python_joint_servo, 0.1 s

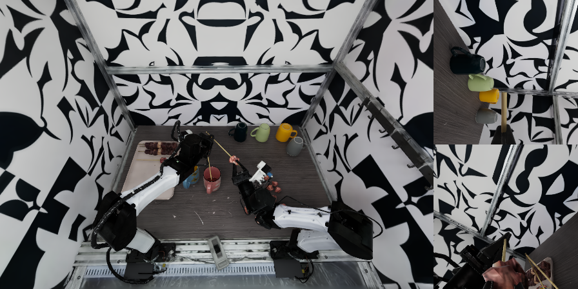R joints 60 75 27 61 42 54, 273 -54 280, 94 30 18, 28 -38 -88, 17. L joints -34 86 64 9 -7 -86, 413 46 280, 85 -45 -25, 18 -21 96, 3. Camera -128 41 909, 62 -2 -78, -2 -100 1
right.servo_j([1.050, 1.312, 0.479, 1.064, 0.731, 0.950])
right.gripper.move(0.017)
left.servo_j([-0.593, 1.506, 1.114, 0.156, -0.121, -1.494])
left.gripper.move(0.003)

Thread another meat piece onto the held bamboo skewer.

right.gripper.move(0.052)
left.gripper.move(0.000)
